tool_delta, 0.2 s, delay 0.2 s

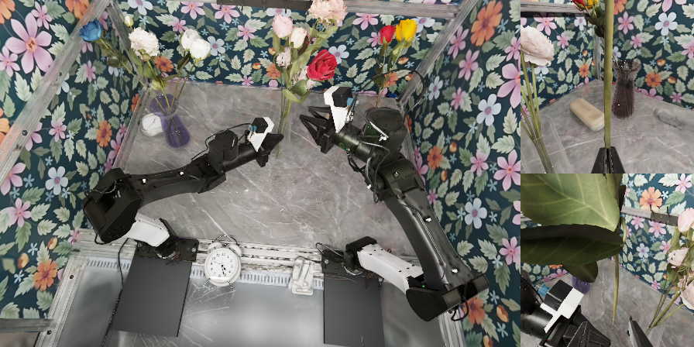R 123 523 433, -73 12 67, 68 1 73, 31. L 63 675 473, 86 6 50, 50 0 -86, 4. Camera 946, 1 89 46, 100 -1 0

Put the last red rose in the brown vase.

R500500500500500500499 L512500498500504501496
